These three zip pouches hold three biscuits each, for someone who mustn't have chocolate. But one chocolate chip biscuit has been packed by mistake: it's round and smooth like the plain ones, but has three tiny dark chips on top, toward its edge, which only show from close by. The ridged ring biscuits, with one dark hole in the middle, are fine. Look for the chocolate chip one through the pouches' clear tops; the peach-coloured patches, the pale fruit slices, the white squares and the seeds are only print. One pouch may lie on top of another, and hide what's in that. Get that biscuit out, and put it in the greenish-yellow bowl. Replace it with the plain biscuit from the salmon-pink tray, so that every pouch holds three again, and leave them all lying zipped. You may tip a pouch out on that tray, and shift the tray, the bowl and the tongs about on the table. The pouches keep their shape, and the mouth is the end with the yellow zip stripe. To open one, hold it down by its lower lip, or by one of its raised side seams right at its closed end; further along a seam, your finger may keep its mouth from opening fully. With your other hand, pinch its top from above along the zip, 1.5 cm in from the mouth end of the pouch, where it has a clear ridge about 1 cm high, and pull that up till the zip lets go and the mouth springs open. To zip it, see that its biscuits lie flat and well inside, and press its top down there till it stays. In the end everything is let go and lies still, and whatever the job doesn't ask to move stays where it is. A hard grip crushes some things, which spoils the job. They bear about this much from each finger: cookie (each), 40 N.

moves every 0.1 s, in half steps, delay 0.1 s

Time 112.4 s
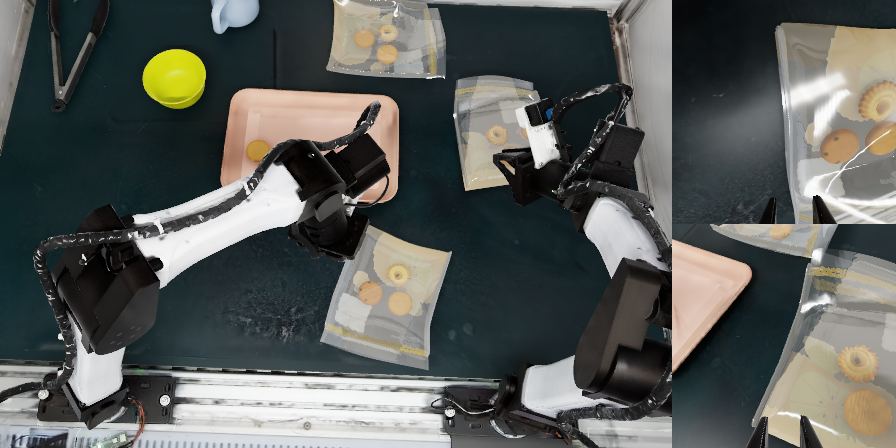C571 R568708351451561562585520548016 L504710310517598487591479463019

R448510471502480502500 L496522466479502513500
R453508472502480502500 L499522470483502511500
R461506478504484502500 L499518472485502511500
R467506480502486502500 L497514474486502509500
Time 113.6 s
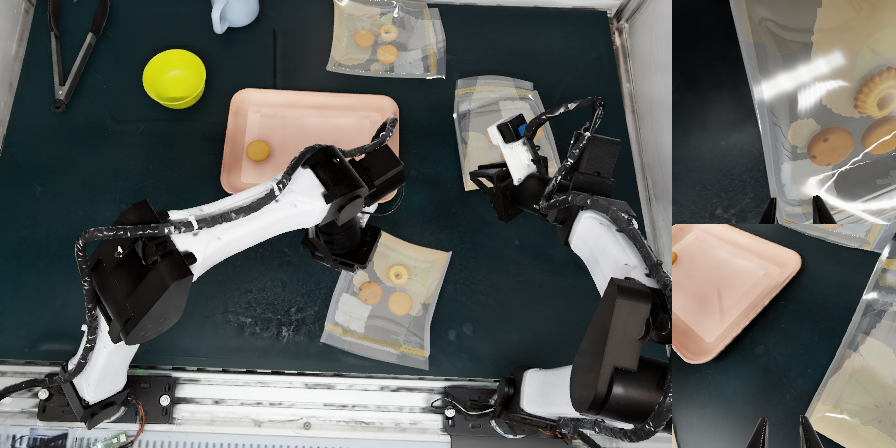C571 R558709344443561556578520559016 L507715306514596477590478463019

R484504495502492502500 L487506483490500508500
R484504495502494502500 L487506485490500508500
R488506495 L491504488494500506500
R492504498 L496502492
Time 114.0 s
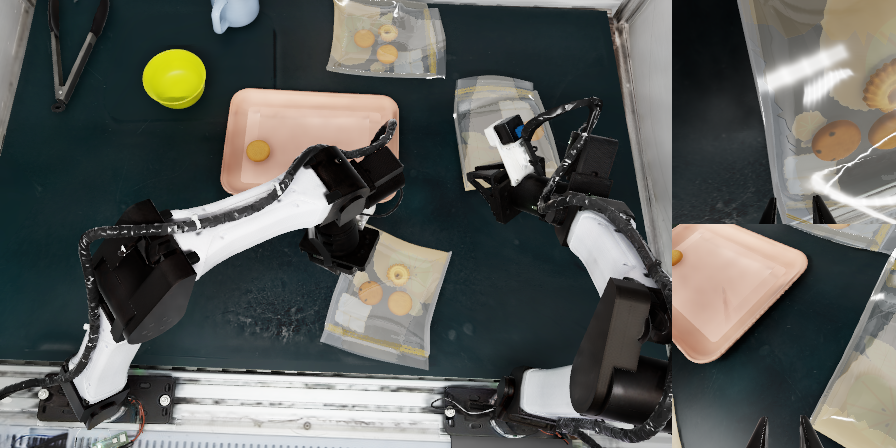C571 R557709343442560554577520560016 L506716304511596474591479464019

hold
R500498504
hold
hold
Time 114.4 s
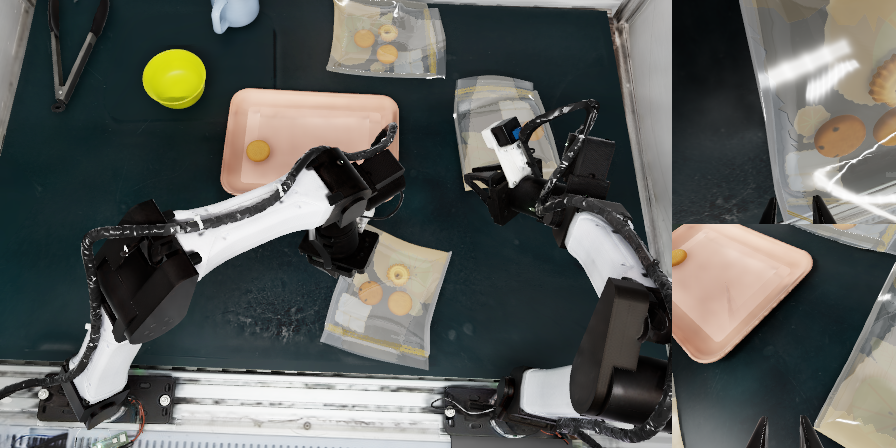C571 R556709343441559554576520561016 L506716303510596473591480463019

hold
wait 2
L493512510500496498500
L487524517500494498500
L489538515
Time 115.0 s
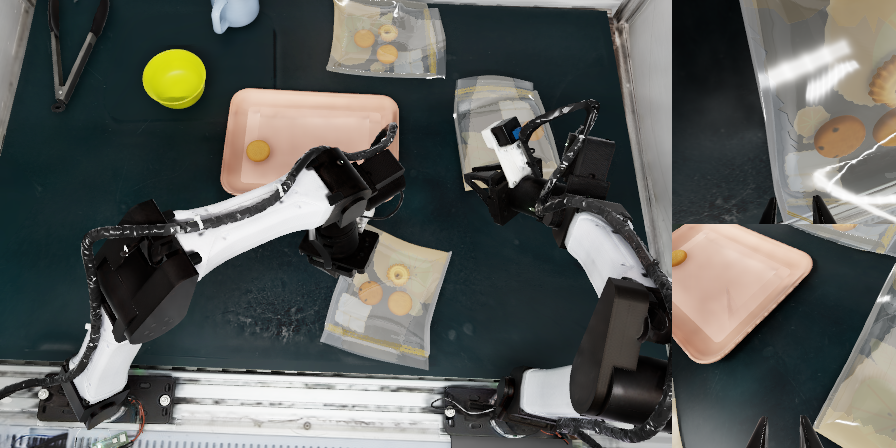C571 R556709343441559555576520561016 L506717303510596473591480464019

L491544512
L493550510
L488558507
L488548505
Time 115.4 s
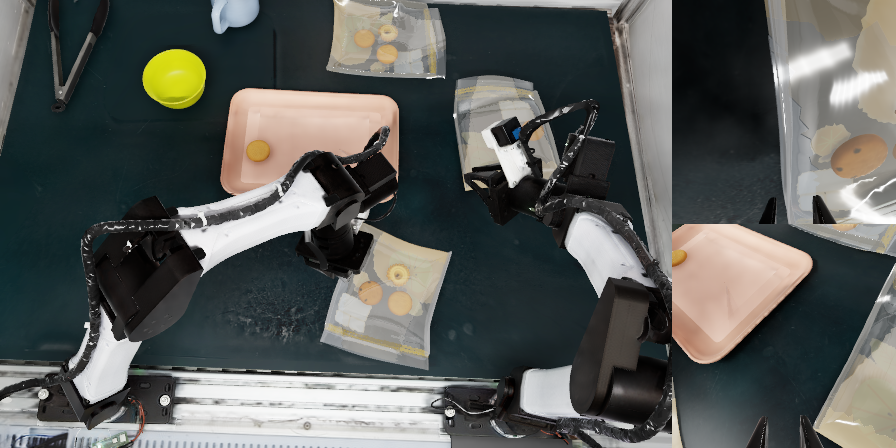C571 R556709343441559555576520561016 L504722304511596473592480465019

L492534506
L494526504502502500489
L496524504502502500489
L494522502502502500495
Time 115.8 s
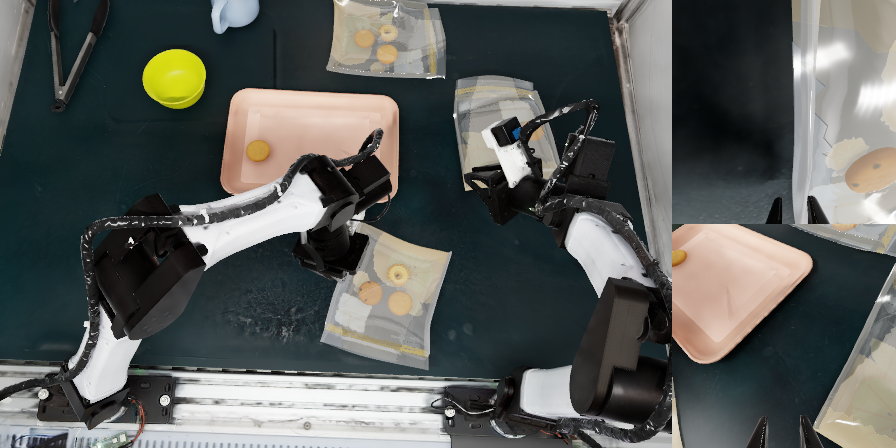C571 R556709343441559555576520561016 L504724304512595472592478467010

L492520502
L490520502
L490520500
L488520501
L488520501
L488520501500502504494
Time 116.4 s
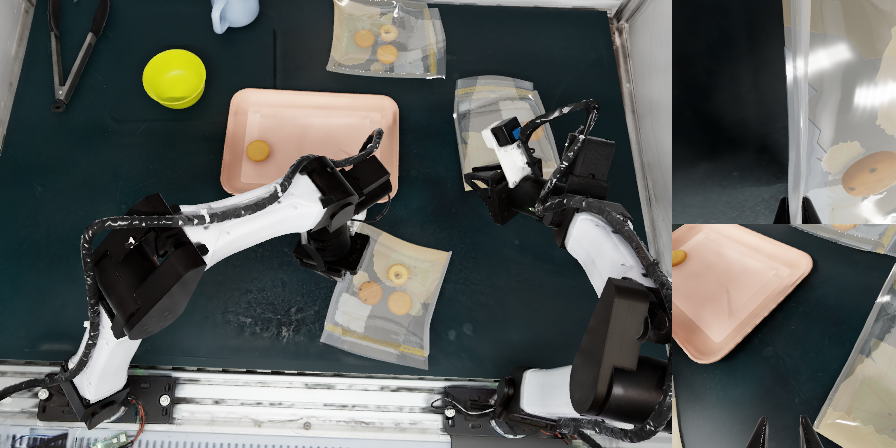C571 R556709343441559555576520561016 L504724304513595472592478467007

L490520500500502504494
L488520503
L488520503
L488520503
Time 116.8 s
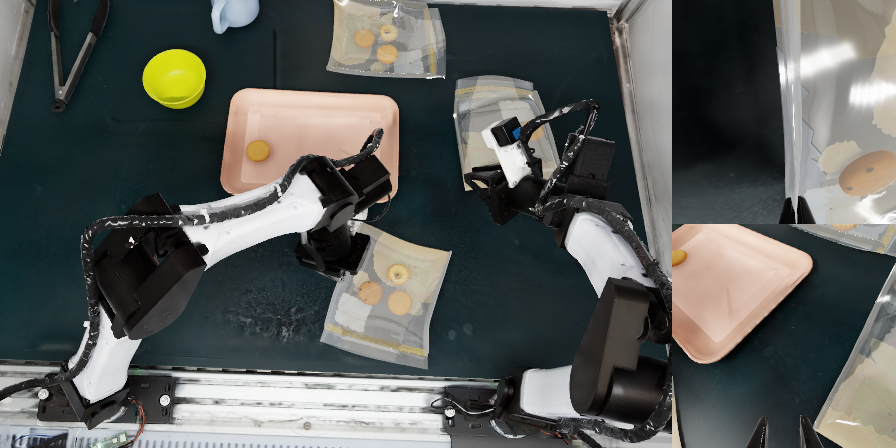C571 R556709343441559555576520561016 L504724304514595472591476466002

L494490502
L500460502
L500436502
L500416504
L494438500
L488458495
